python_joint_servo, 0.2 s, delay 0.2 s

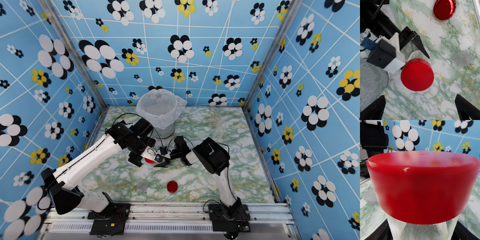R joints 39 124 53 50 -63 -28, 252 92 68, -24 96 -16, 96 26 14, 67. L joints -41 83 85 -78 3 76, 217 109 210, 14 -18 -97, -87 44 -21, 92. Camera -112 -57 887, 63 0 -78, 1 -100 0
right.servo_j([0.688, 2.165, 0.929, 0.869, -1.107, -0.488])
right.gripper.move(0.067)
left.servo_j([-0.718, 1.457, 1.490, -1.363, 0.047, 1.333])
left.gripper.move(0.092)

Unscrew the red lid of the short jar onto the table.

right.servo_j([0.689, 2.165, 0.929, 0.868, -1.105, -0.487])
right.gripper.move(0.047)
left.servo_j([-0.633, 1.507, 1.292, -1.138, 0.144, 1.498])
